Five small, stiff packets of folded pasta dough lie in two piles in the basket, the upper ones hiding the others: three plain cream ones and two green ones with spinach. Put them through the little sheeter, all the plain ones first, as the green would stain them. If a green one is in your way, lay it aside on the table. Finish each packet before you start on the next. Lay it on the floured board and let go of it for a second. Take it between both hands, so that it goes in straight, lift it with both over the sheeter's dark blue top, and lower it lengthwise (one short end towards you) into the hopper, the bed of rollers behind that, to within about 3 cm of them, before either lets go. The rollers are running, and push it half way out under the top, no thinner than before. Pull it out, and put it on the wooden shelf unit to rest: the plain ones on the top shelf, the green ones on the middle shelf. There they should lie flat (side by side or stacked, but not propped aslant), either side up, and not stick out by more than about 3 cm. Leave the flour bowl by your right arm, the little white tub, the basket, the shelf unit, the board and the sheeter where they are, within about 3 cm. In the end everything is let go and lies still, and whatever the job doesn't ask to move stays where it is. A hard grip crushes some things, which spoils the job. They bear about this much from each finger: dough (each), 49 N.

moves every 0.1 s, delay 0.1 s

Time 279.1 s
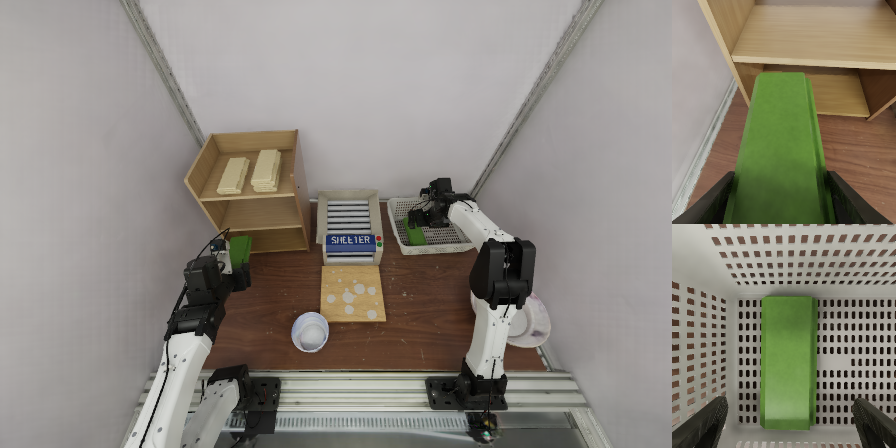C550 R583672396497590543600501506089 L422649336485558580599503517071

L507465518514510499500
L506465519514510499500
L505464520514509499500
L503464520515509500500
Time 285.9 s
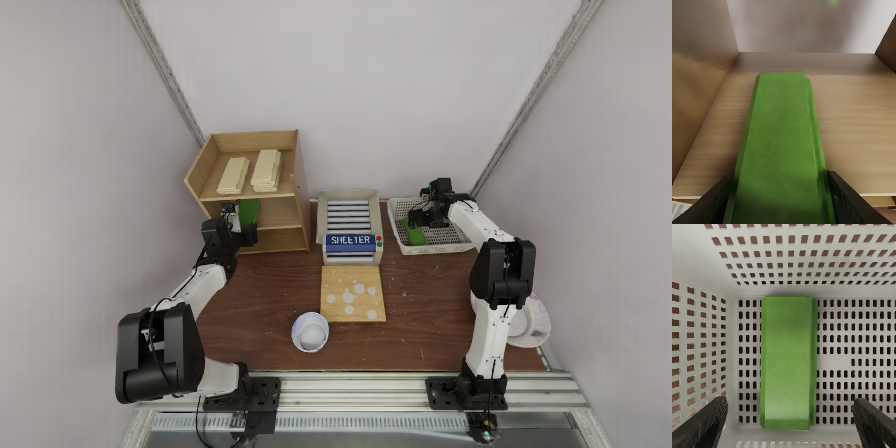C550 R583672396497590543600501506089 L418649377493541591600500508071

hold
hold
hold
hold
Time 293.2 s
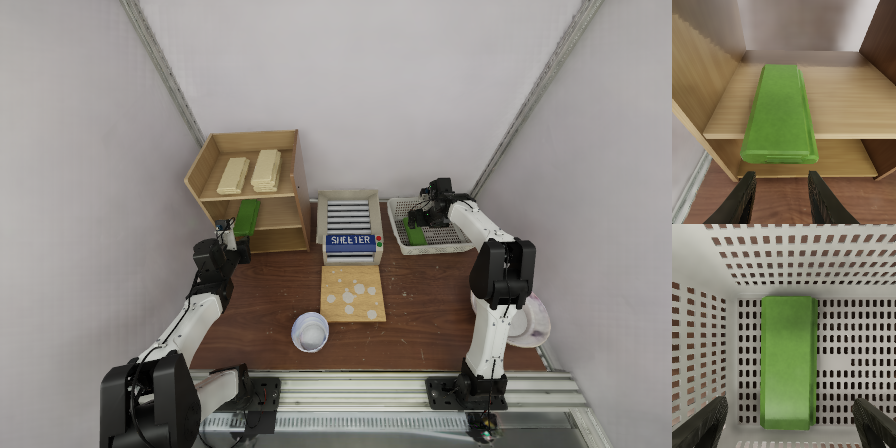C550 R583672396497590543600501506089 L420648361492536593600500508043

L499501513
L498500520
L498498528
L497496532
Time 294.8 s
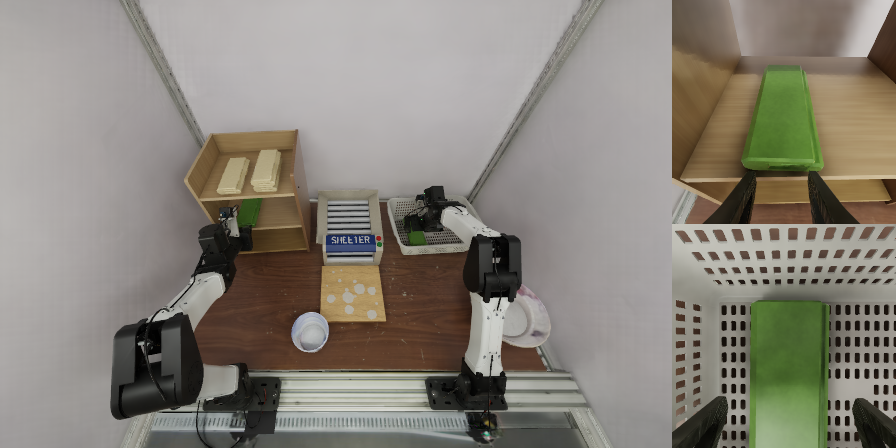C550 R582685401497590543600501506089 L419647372493536593600500507043

R501526504 L503498476
R501521503 L502503479
R501517502499501500494 L500506487497499499500
R501517500498501500494 L499508492497499499500
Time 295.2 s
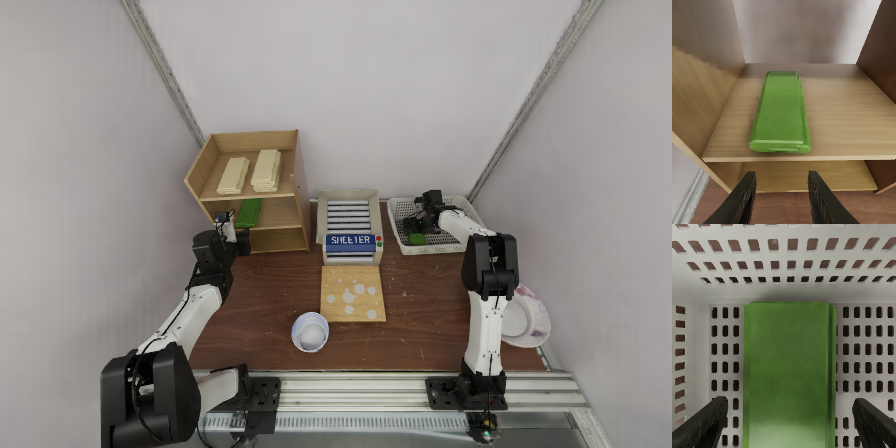C550 R582688402497589545600501506087 L420643365493534594600500508043

R501518498498501500489 L499508496497499499500
R501518498498500500489 L499508497
R501517498498500500489 L499506498
R501511498498500500489 L499506498
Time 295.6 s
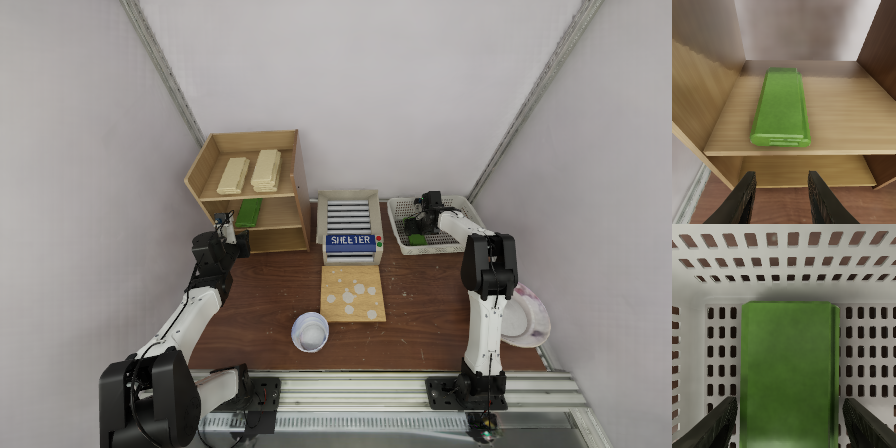C550 R582692402497590544600501506072 L420644364493535593600500508043

R501504500499500500489 L499505498
R500501500500500500489 L499504498
R500501500500500500494
R500501500500500500494
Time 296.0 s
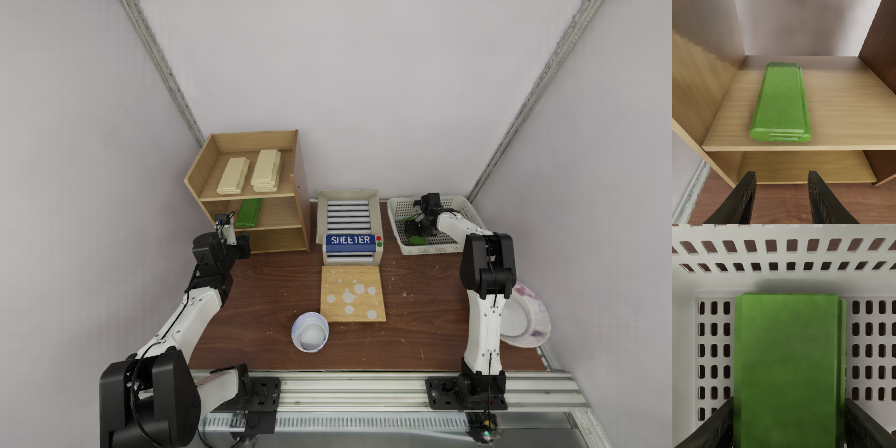C550 R582693402497590543600501506070 L420645364493536593600500508043

R500494501500500500494
R500488502500500500504
R500478503
R500468505
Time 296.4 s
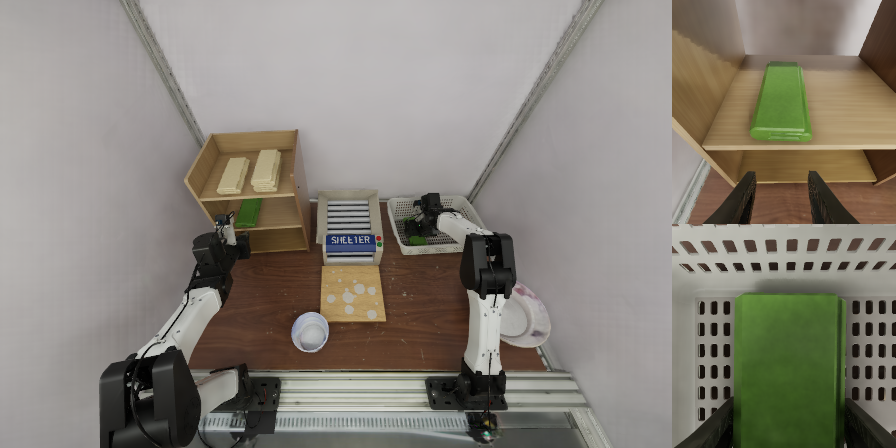C550 R583693402497591542600501506070 L420645364493537593600500508043

R500455505
R500442506
R499435505504500500500
R499436502504500500500
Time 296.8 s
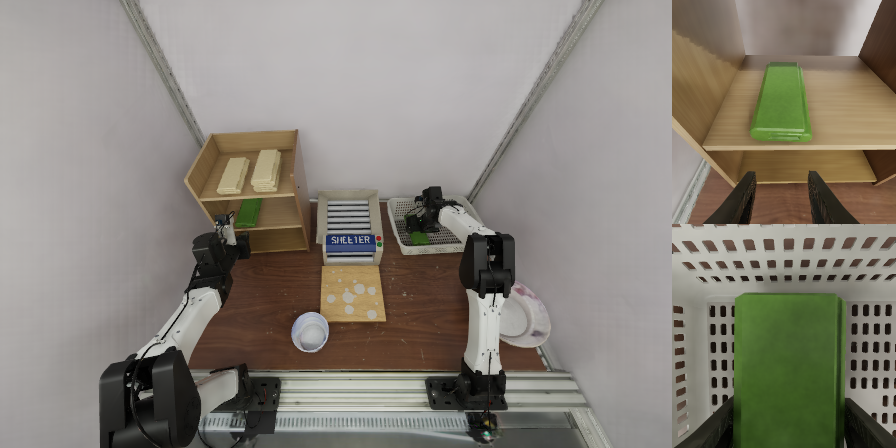C550 R583684402497592540600501506070 L420645364493536593600500508043

R499443499504500500500
R499448498504500500500
R499450498504500500500
R499449501505500500500
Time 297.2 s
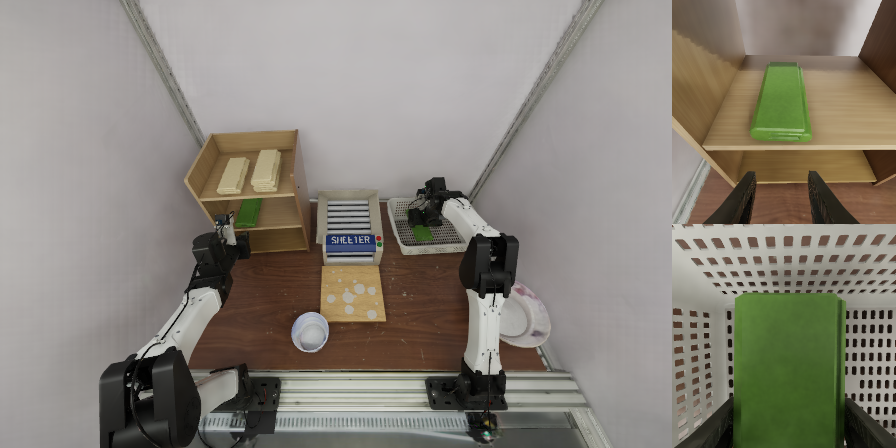C550 R583677401497593537600501506070 L420645364493536593600500508043

R499450503507500500500
R499458502506500500500
R499464500505500500500
R499463501505500500500
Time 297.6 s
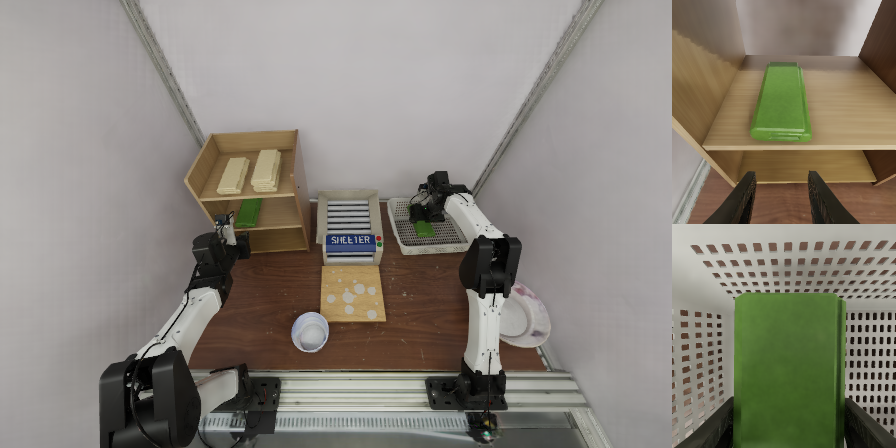C550 R583672401497593537600501506070 L420645364493536593600500508042

R499461503507500500500
R499461504507500500500
R499465503506500500500
R499466503506500500500
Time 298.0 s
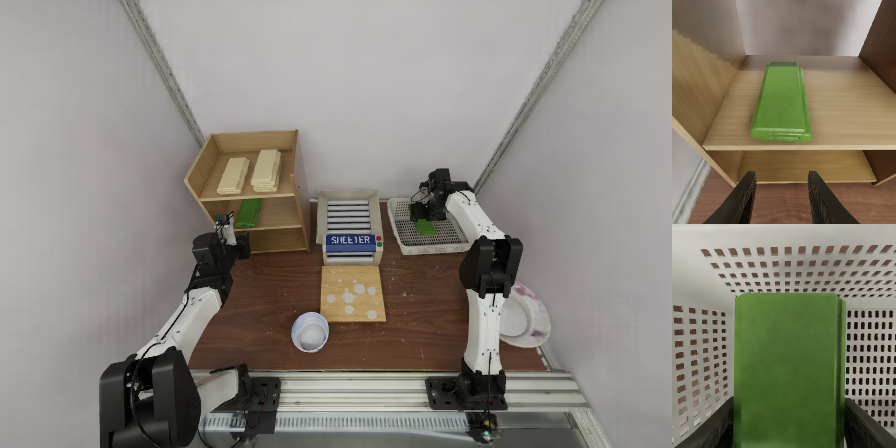C550 R583668401497593538600501506070 L420645364492536593600500508042

R499470505507500500500
R498475504506500500500
R499476503506500500500
R499476503506500500500
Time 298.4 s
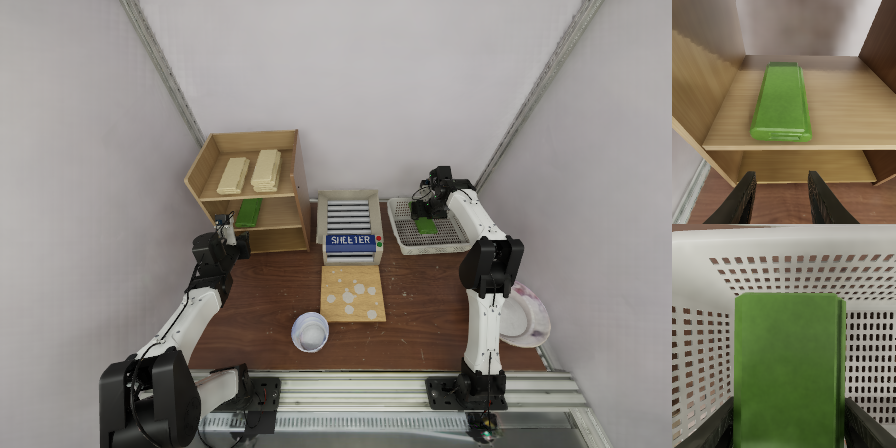C550 R583667401497592538600501506070 L420645364492536593600500508042

R499476503506500500500
R499477503505500500500
R499477503505500500500
R499479503505500500500
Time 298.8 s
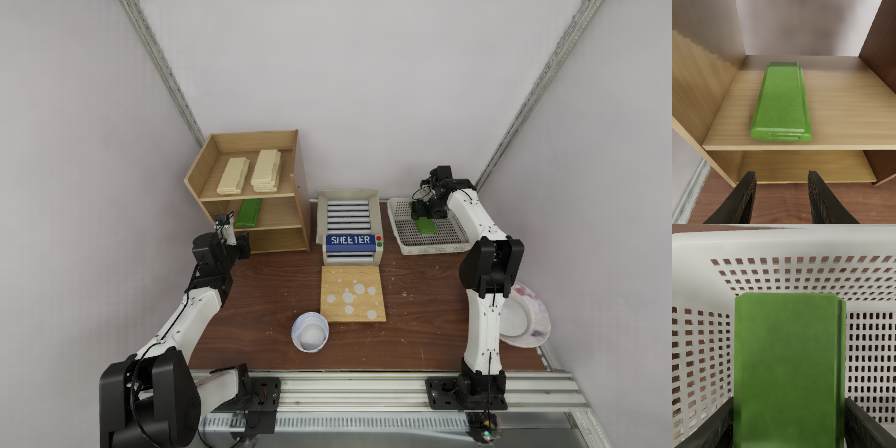C550 R583665402497592540600501506070 L420645364492536593600500508042

R499485501504500500500
R499490500
R499493500
R500497500
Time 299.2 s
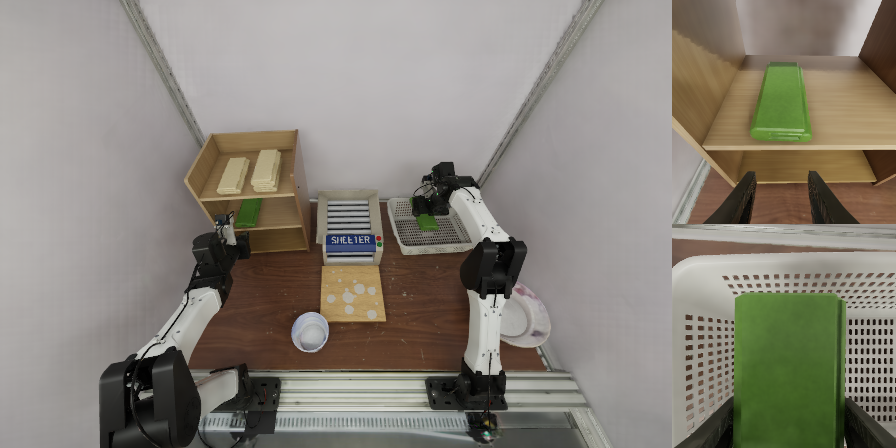C550 R583661402497590543600500506070 L420645364492536593600500508042

hold
R500503500
R499504500
R499503500
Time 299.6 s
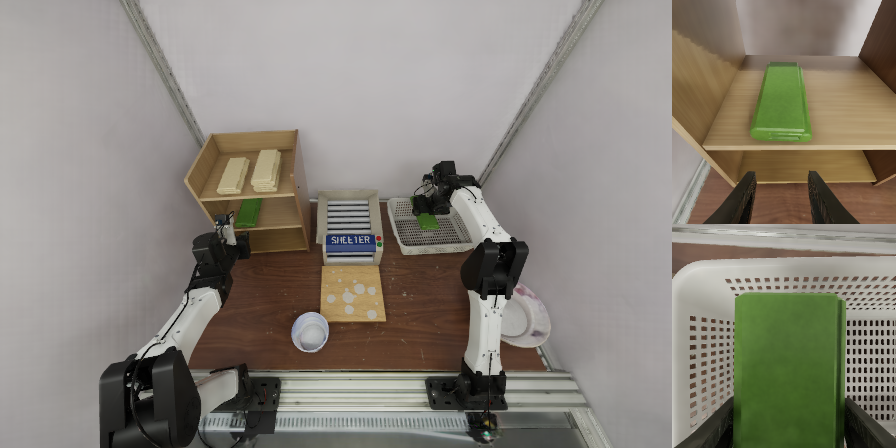C550 R583661402497590543600500506070 L420645364492536593600500508042

hold
hold
hold
hold
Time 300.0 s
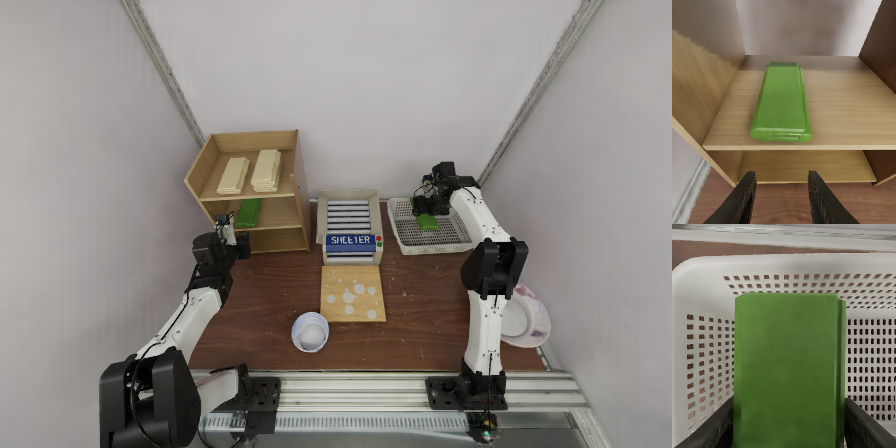C550 R583661402497590543600500506070 L420645364492536593600500508042

hold
hold
hold
hold
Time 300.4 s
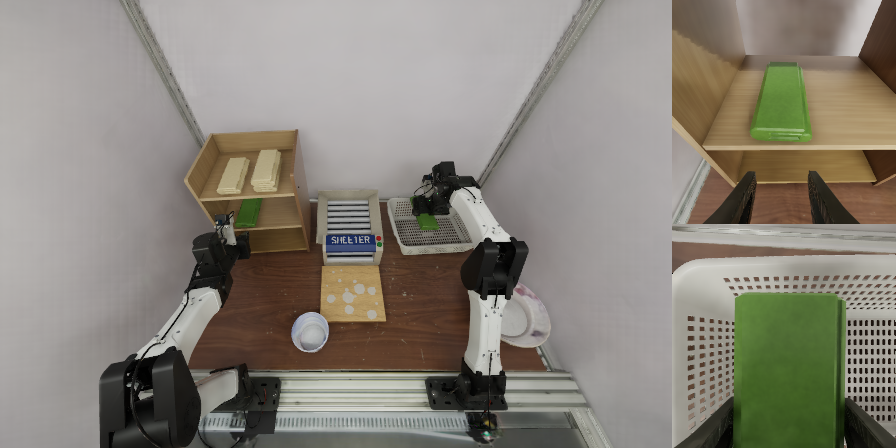C550 R583661402497590543600500505070 L420645364492536593600500508042

hold
hold
hold
hold
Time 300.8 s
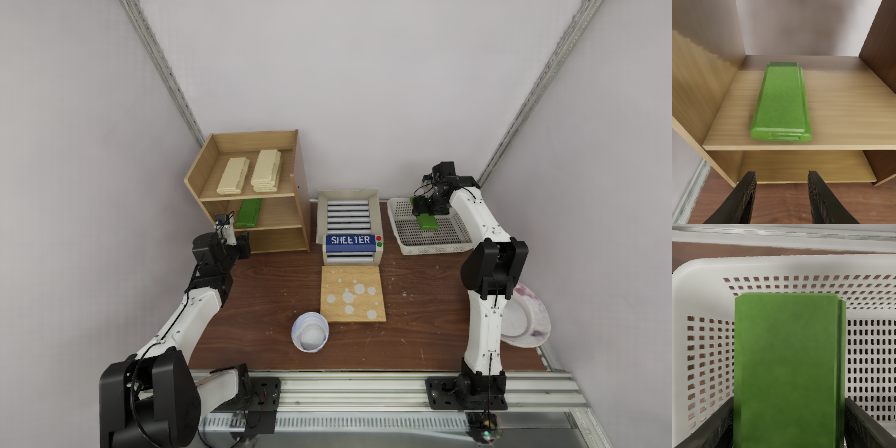C550 R583661402497590543600500505070 L420645364492536593600500508042

hold
hold
R500494499
R499488498
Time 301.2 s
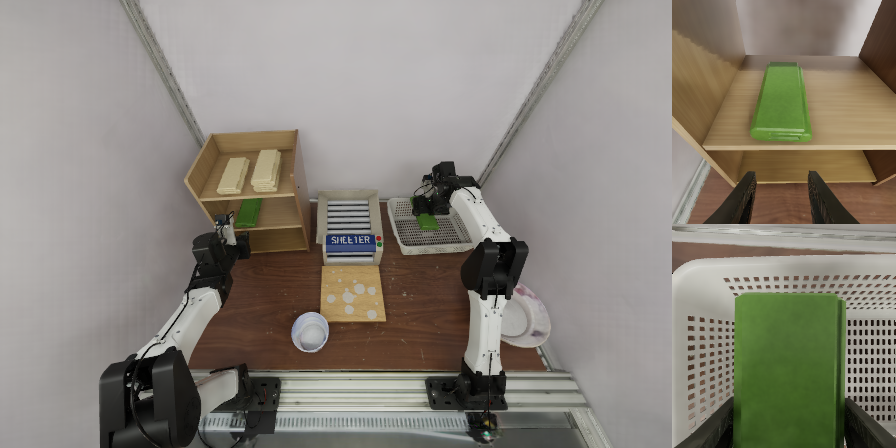C550 R583661402497590543600500505070 L420645364492536593600500508042

R495481493499501500500
R491475489
R484481479
R476488470
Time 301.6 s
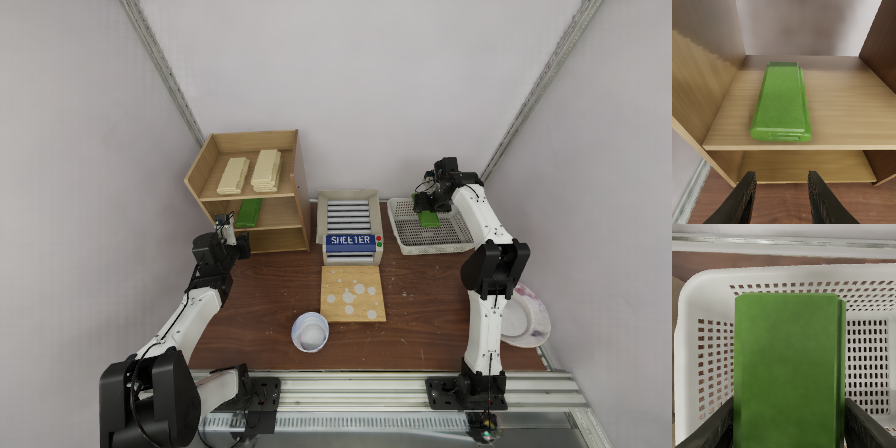C550 R582655401498590544600500504070 L420645364492536593600500508042

R470494463497500500500
R468497466
R470500471
R472502473501502500500
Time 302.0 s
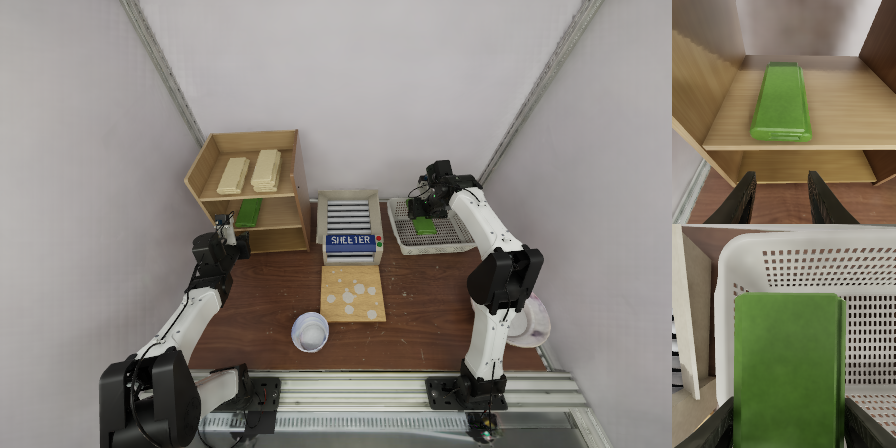C550 R572652387497591541600501505070 L420645364492536593600500508042

R473503474501503500500
R473502474501503500500
R472501474501503500500
R473501473501503500500
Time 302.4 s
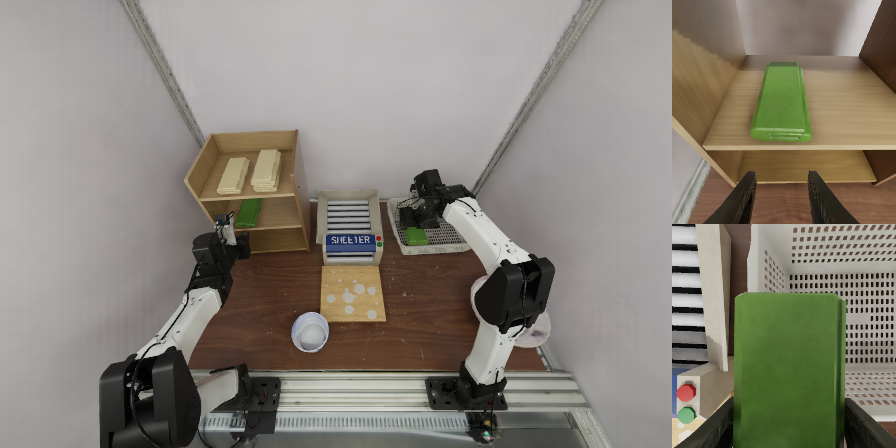C550 R563652377497591541600501505070 L420645364492536593600500508042

R474502473501503500500
R474503472501503499500
R474503472500504499500
R474504472500504499500
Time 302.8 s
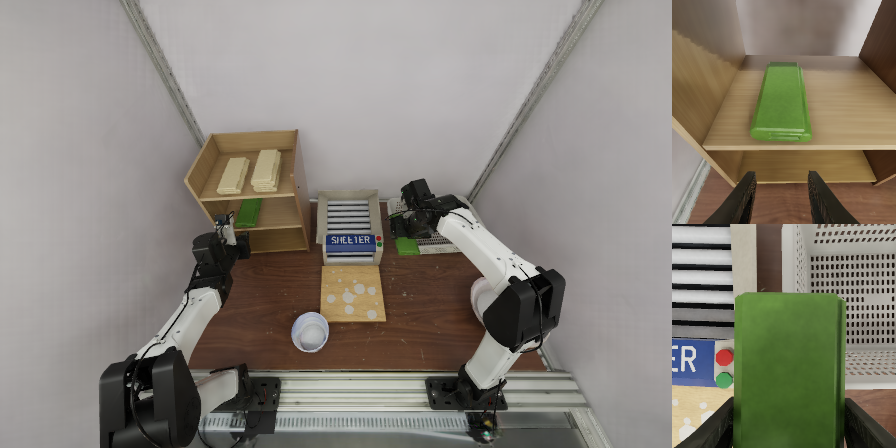C550 R553652366497591542600501504070 L420645364492536593600500508042

R475504471500504499500
R477506470499504498500
R477505470499504498500
R477506470499504497500
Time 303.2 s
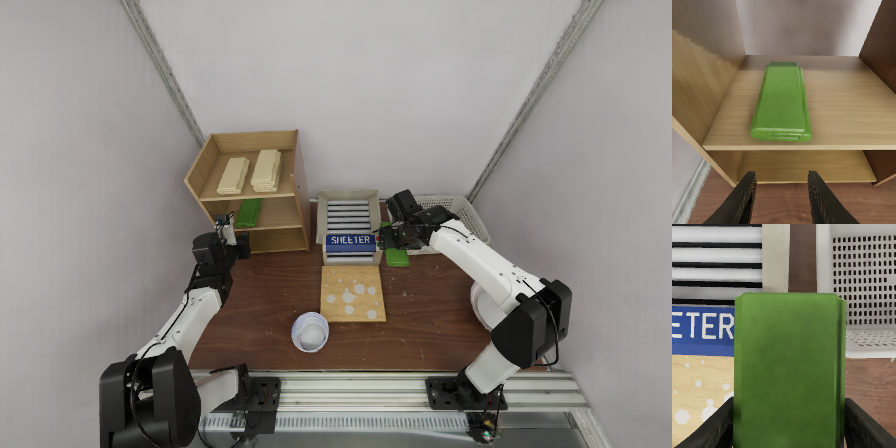C550 R543651357496590543600503504070 L420645364492536593600500508042

R479507468498504497500
R480508466497504496500
R482511466497505496500
R483514466497505495500
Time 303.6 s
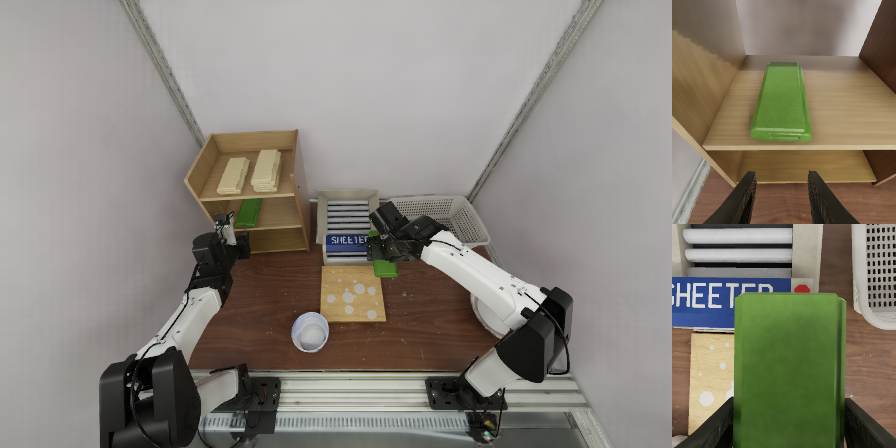C550 R533650347494590544600505504070 L420645364492536593600500508042

R485522468498505494500
R487527471498505494500
R491536477499505494500
R493539485500505496500
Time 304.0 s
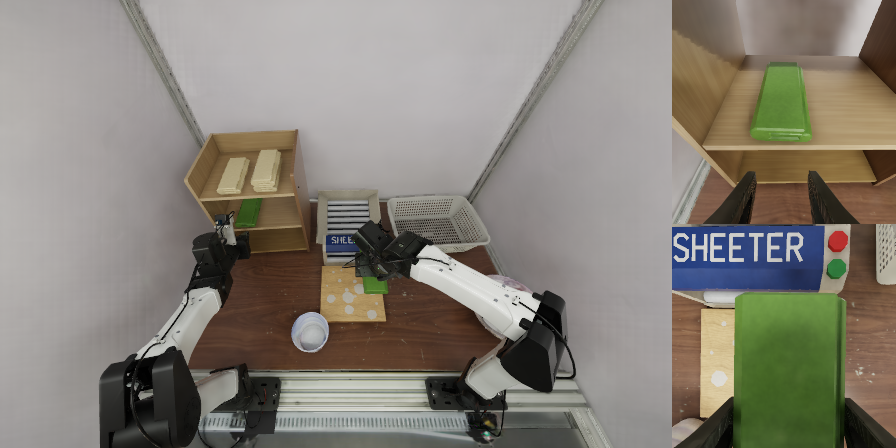C550 R527657335496591541600503503070 L420645364492536593600500508042

R497543494501504497500
R498543500502504497500
R499544504503503497500 L505500498500501500540
R498545506503502497500 L509500495500501500540
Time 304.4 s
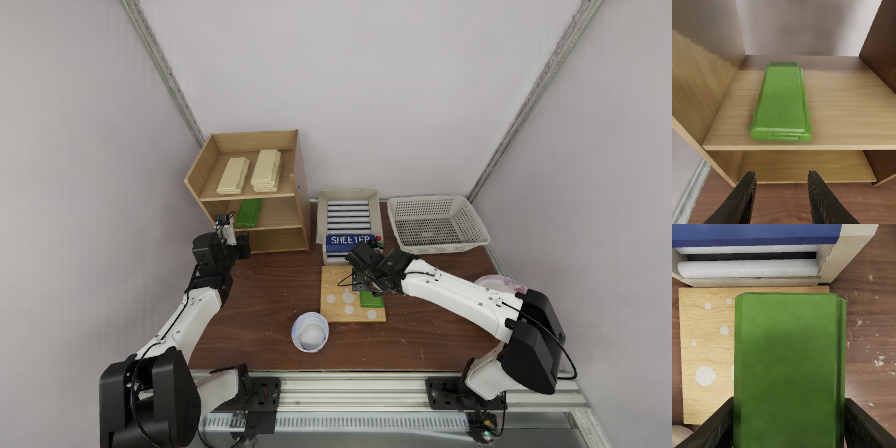C550 R526669332498592540600503500070 L420645364492536593600500508060

R498548506502501497500 L517501490499501500530
R498550506501501496500 L523502486499500500509
R499547505501500495500 L532505484497500500505
R500542504501500495500 L535510482494499499500
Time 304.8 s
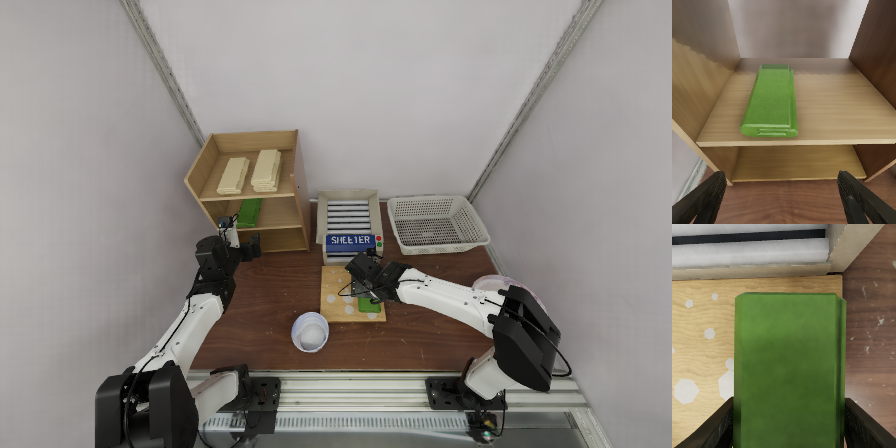C550 R526681333497591541600504499070 L426644360494534594600500506089

R500534504501500495500 L536515483491498499500
R501530503501500495500 L534519484489498499500
R502524503500500494500 L533523484487497500500
R504521501500500494500 L532524484486496500500
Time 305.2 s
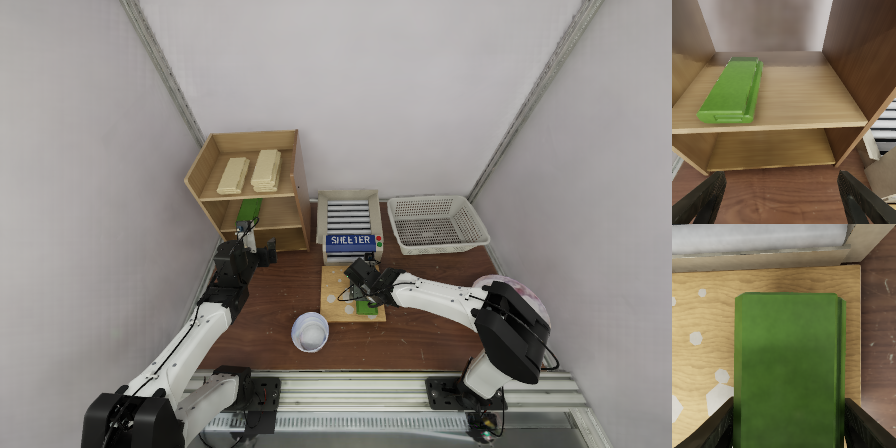C550 R524686334495590543600506499070 L440646356498539592600500503090

R505518500499500493521 L533522484486496501500
R506517499499500493521 L532517486487496501500
R508518497498500492514 L532513488488495501500
R509519495497500491500 L532513489489495501500
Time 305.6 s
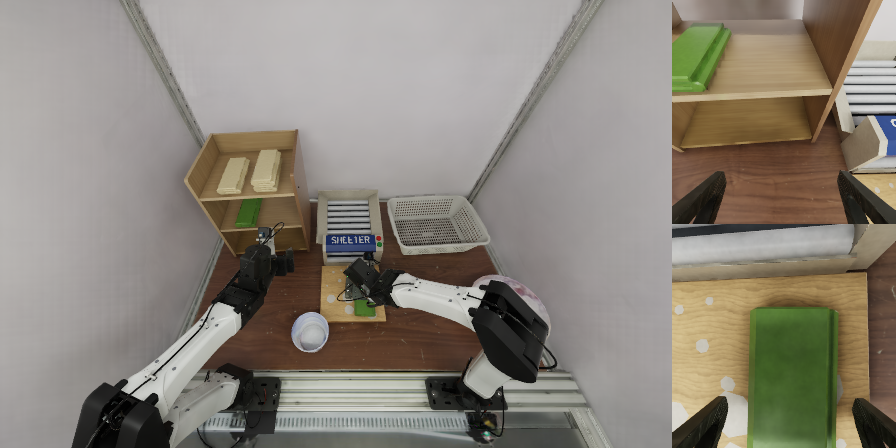C550 R523686335494589545600507499089 L454651351499549587600500501090

R509512494496500493500 L532515488488495501500
R507502494496500496500 L531516488488495502500
R506485496498500501500 L531515488488496502500
R504474498499500505500 L532515487489496502500
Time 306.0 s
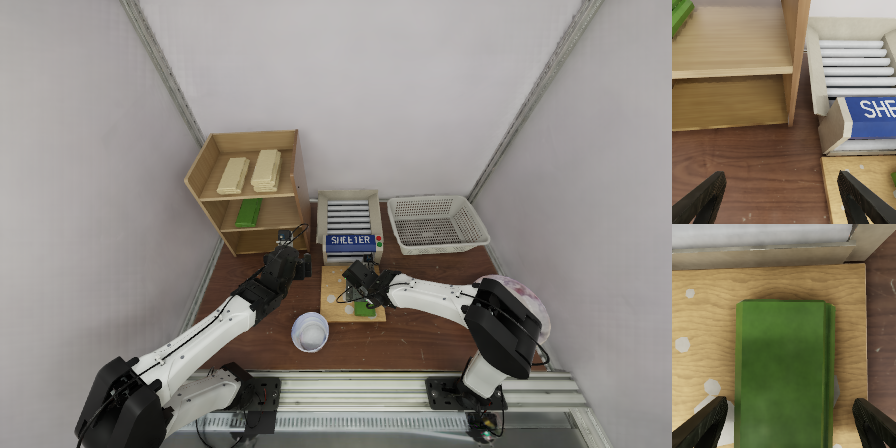C550 R525689334498590543600503499089 L466654348500557582600500500090

R506467502500500511494 L532515486489496502500
R507467505499500515494 L532516485489496502500
R514476509499500519489 L532516485489496503500
R517487509498499521489 L531517484489496503500
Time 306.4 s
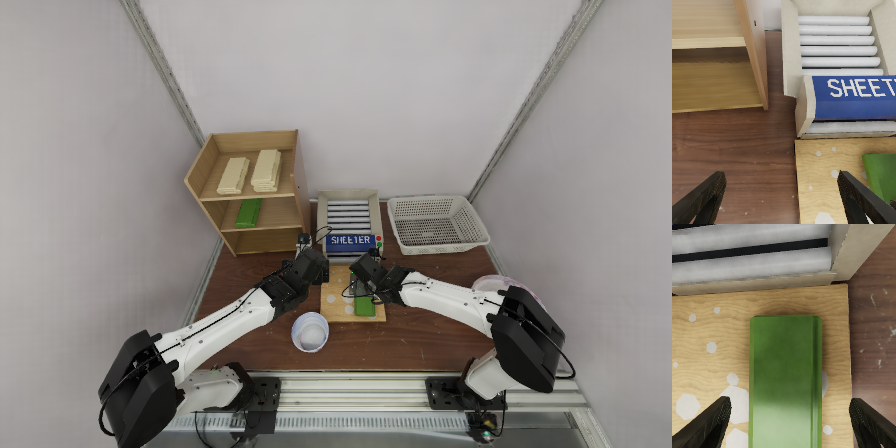C550 R527678337488588546599515496081 L481658344502565576600499499090

R516492509498498523489 L531517483489496503500
R510489512500496526489 L529518481490496504500
R505486514502495528489 L529518480490497504500
R502485514504495529489 L528519479490497504500
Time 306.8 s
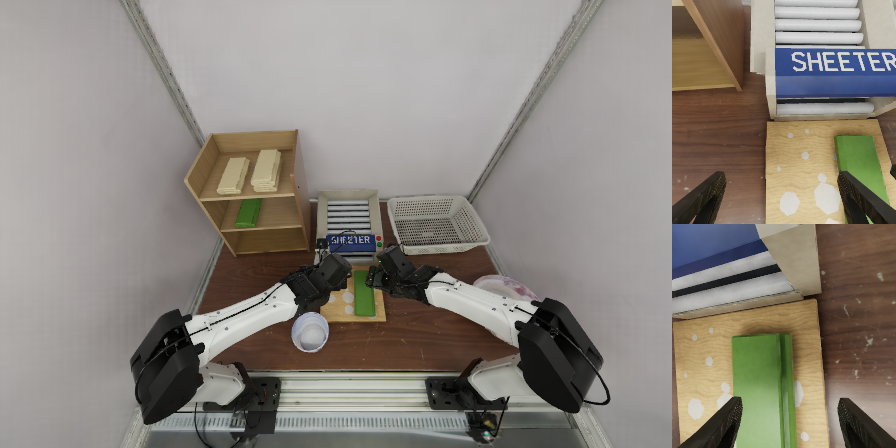C550 R536678340475585546594532492066 L492662340503571570600498498090

R500485514504494529489 L528520479490497505500
R500485513505494529492 L527520479491497505500
R499484512505494527500 L527521477491498505500
R497484510506494525500 L526521476491498505500
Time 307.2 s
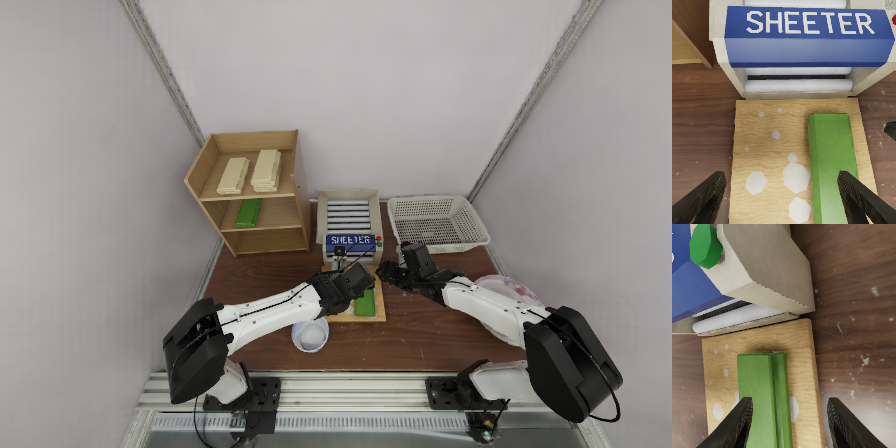C550 R542678345455575548582556490052 L506667333504577564600497498090

R492483507506494519500 L525521476491498505500
R490484504505494513500 L522520478492498505500
R490486501504494509500 L515518481493498505500
R493490500503496507500 L510517483493498506500
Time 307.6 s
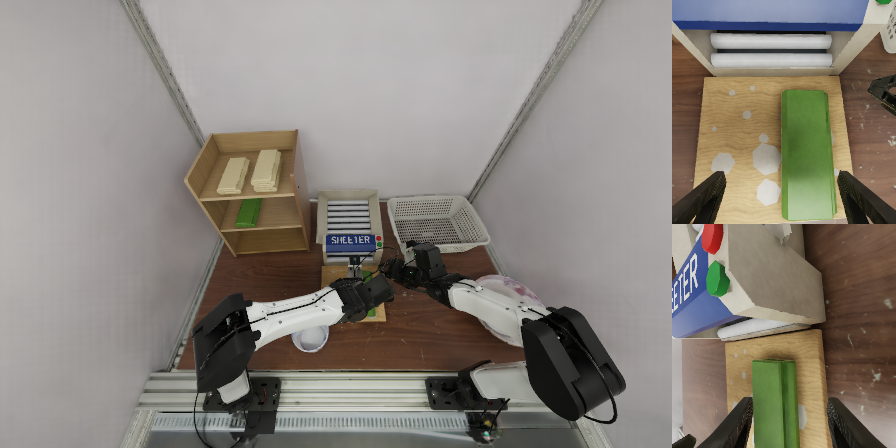C550 R541676347446568550576565493052 L514671328504580560600497498090

R495492499502497505500 L508515484493499506500
R497493499501497504500 L508514485494500506500
R498495499501498503500 L506513486494500506500
R499495499 L502512488495500506500
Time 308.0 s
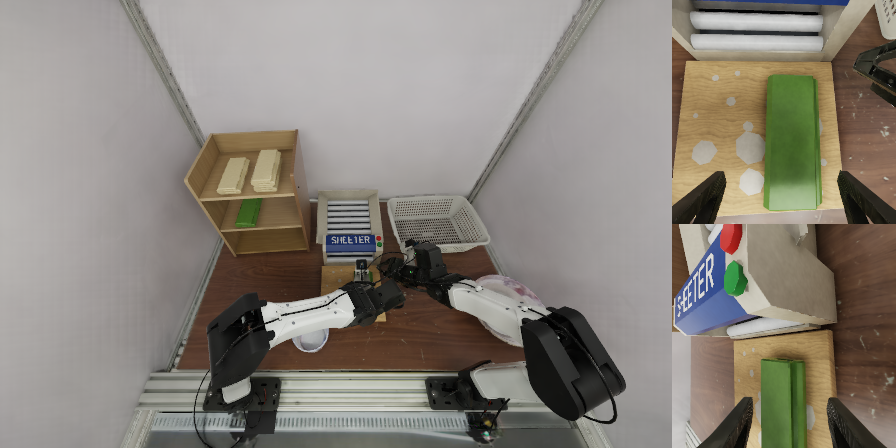C550 R540675347442565549573568496052 L520674325503582557600496499090

R499497499 L501512489496500506500
R500498499 L501512489496500506500
L502512489496500506500
L503511490495501506500
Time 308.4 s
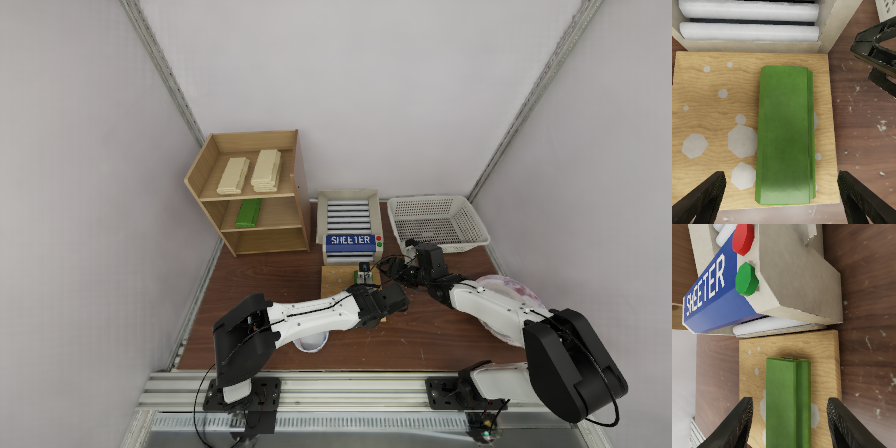C550 R539674347441564549572569497052 L522675323503583555600496500090

L500510491496501506500
L498509492496501507500
L496509492497500507500
L496509493497500507500
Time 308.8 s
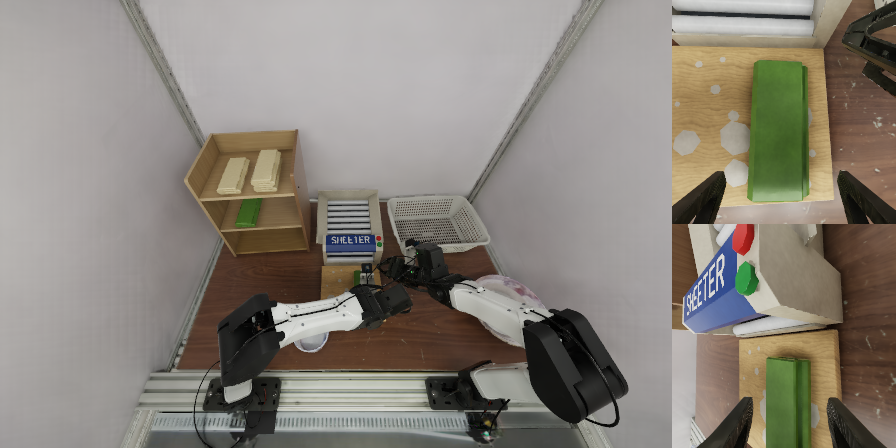C550 R540674346441564549572569497052 L523675323504584554600496500090

L495509493497500507500
L495508494497501507500
L495507494498501506500
L495505496498501504500
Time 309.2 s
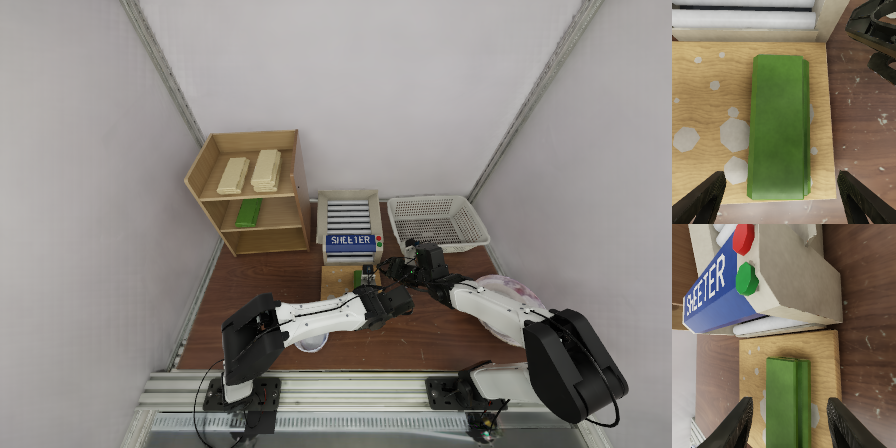C550 R540674346441564549572569497052 L523677321501585553600500499090

L496502498
L498501500
hold
hold
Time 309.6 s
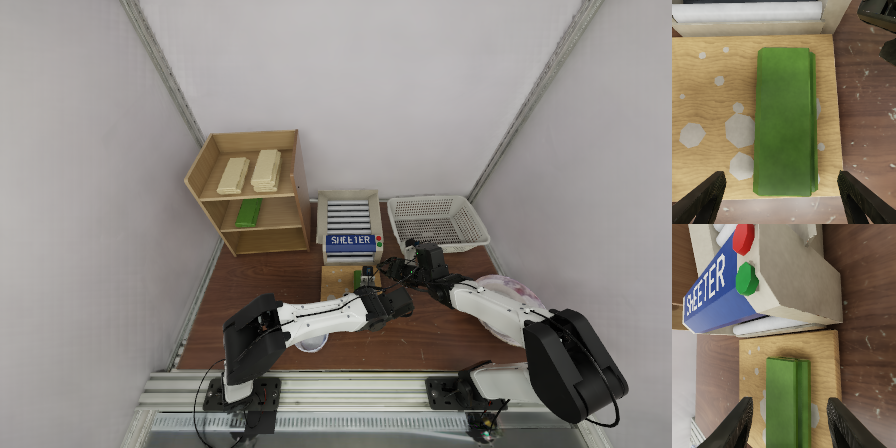C550 R540674346441564549572569497052 L522677321499585552600502499090

hold
hold
hold
hold
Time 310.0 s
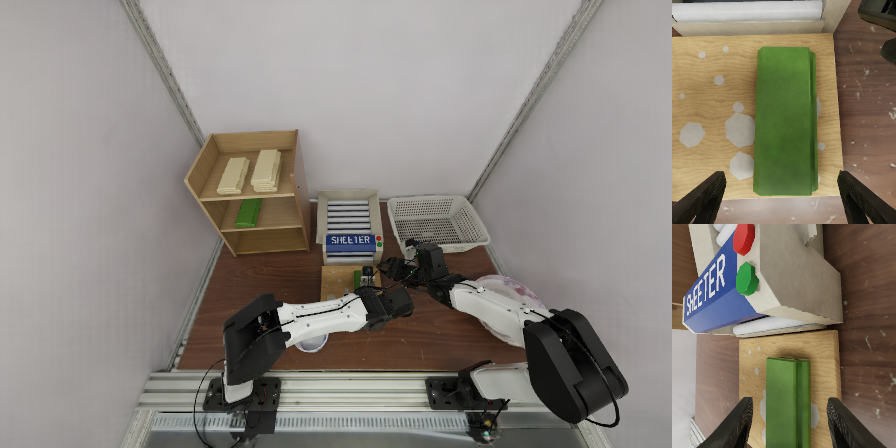C550 R540674346441564549572569498052 L522677321499585552600502499090

hold
hold
hold
hold
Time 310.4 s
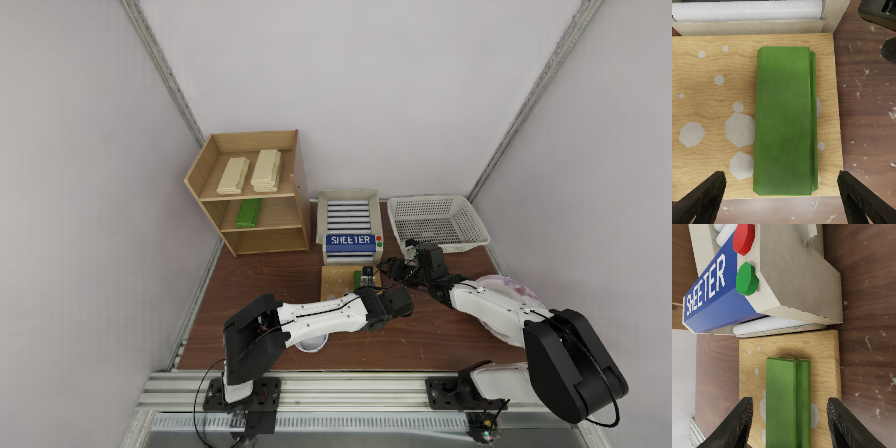C550 R540674346441564549572569498052 L522677321499586552600502499090

hold
hold
hold
hold
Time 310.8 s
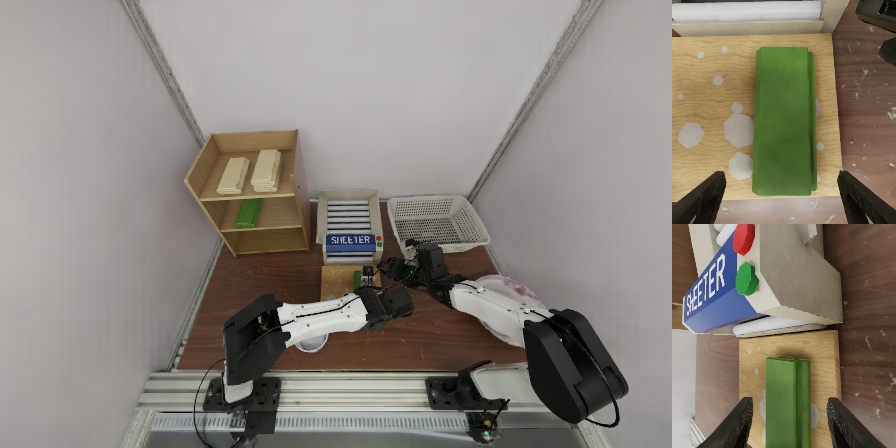C550 R540674346441564549572569497052 L522677321500585552600501499090

hold
hold
hold
hold
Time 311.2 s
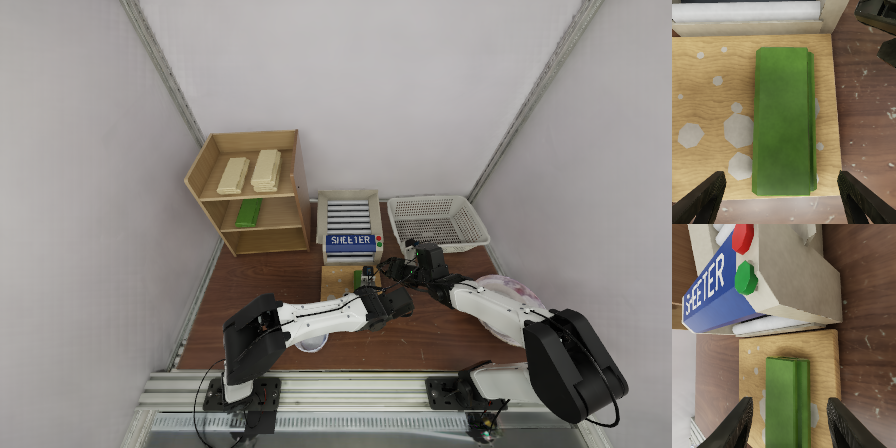C550 R540674346441564549572569497052 L522677321500585552600501499090

hold
hold
hold
L500504500
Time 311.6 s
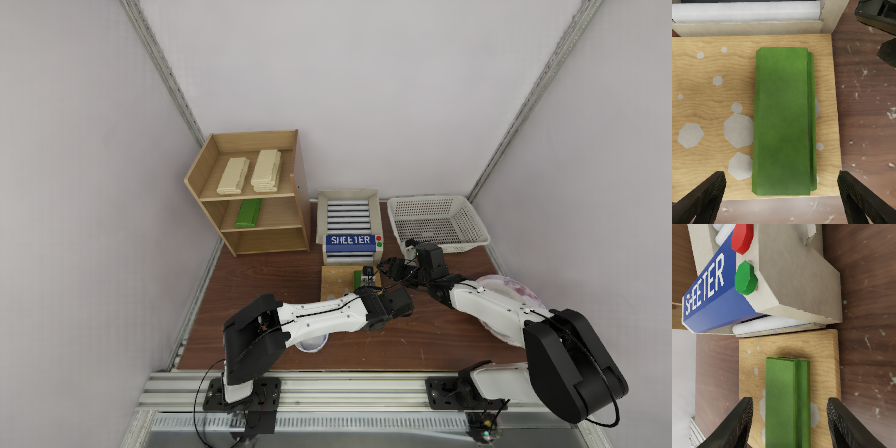C550 R540674346441564549572569497052 L522677321500585552600501499090

L501508501
L501515502
L501521502
L500527501
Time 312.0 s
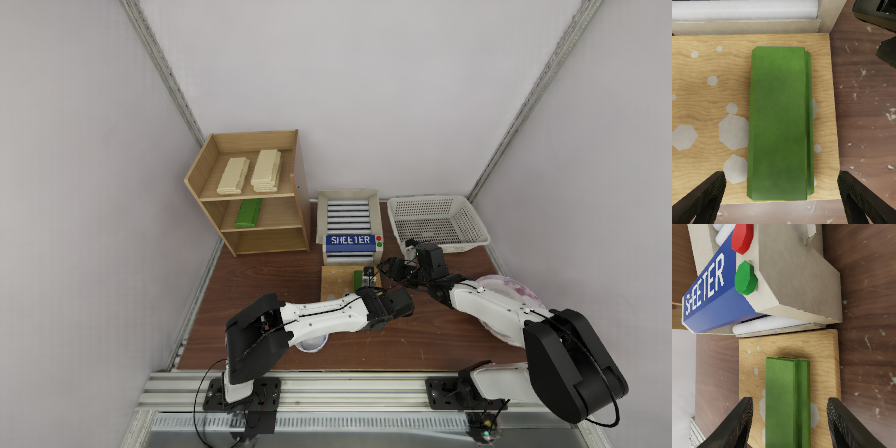C550 R540674346441564549572569497052 L523680321500585552600501498090

L499529501
L499526501
L499521501
L500513501
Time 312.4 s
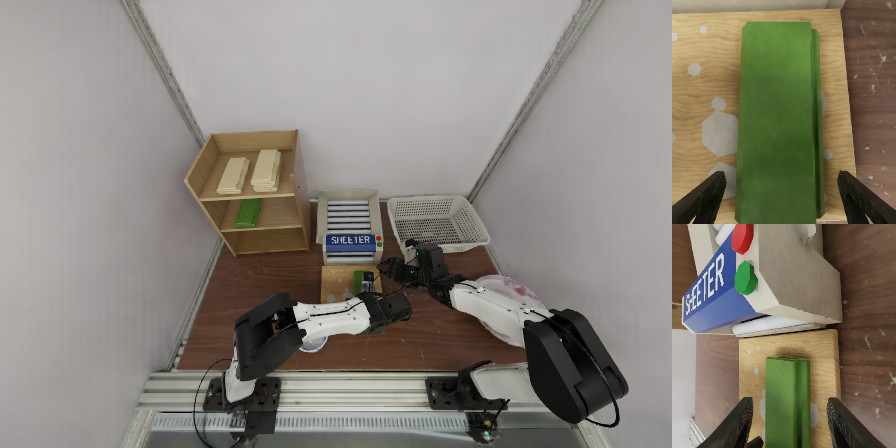C550 R540674346441564549572569497052 L523688321499586552600502498090

L499507501
L498504501500500500494
L496504500500500501494
L495504499500500501489
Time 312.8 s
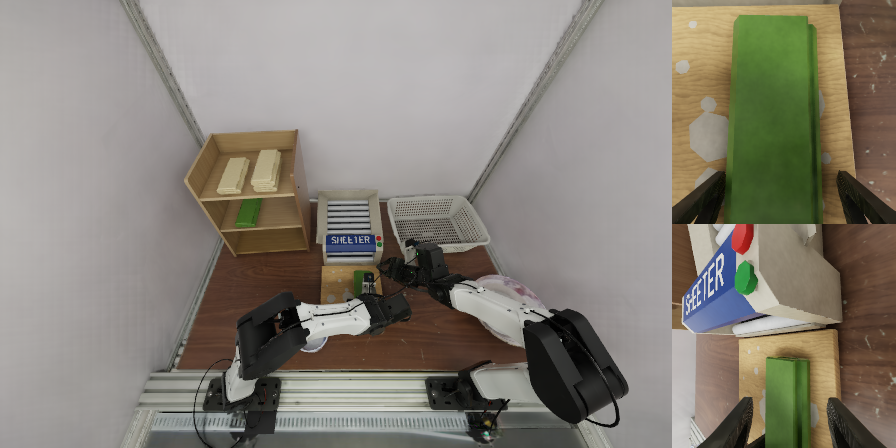C550 R540674346441564549572569497052 L524689322501585552600500498085

L495505499500500501489
L496503500500500501489
L498500501500500500489
L499499501500500500489
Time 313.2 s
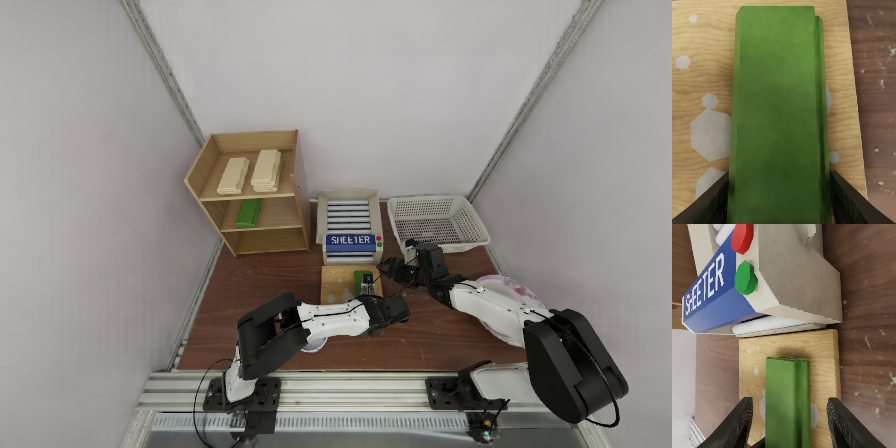C550 R540674346441564549572569497052 L523690321500585552600502498071

L500499501500500500489
L500499501500500500494
L500499501500500500494
L499497501500500495494
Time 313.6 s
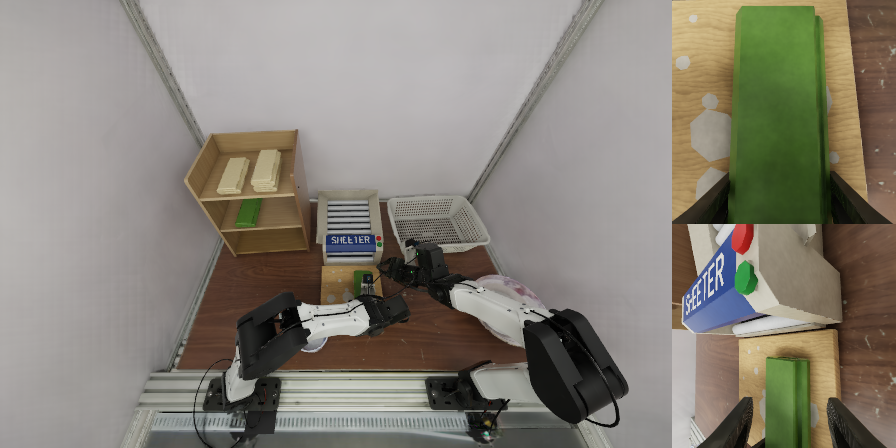C550 R540674346441564549572569497052 L523690321500585552600502498070

L498495501499500490504
R496502500 L498493501498500484500
R493503499 L497491501497500481500
R488505499 L497490501496500480500
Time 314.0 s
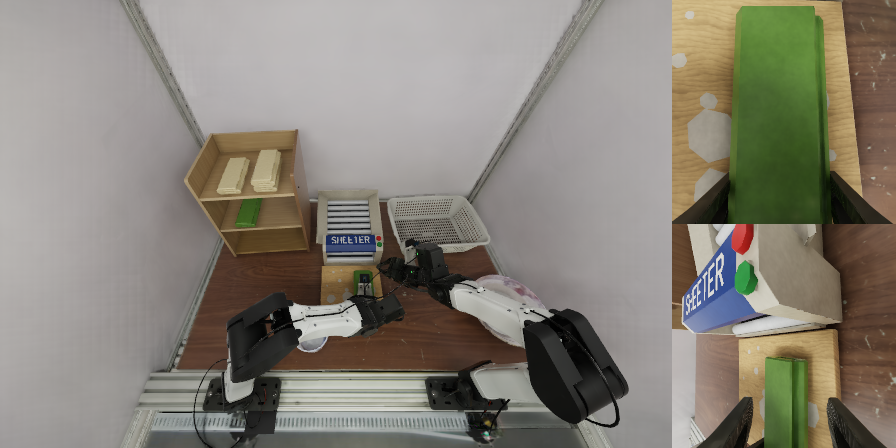C550 R540674346441564549573569497052 L522689321511585551599490496070

R485507499 L498489501496500480500
R484507499 L500490501497499484500
R486508500 L501490500498499485500
R488507501 L501490500498499486500
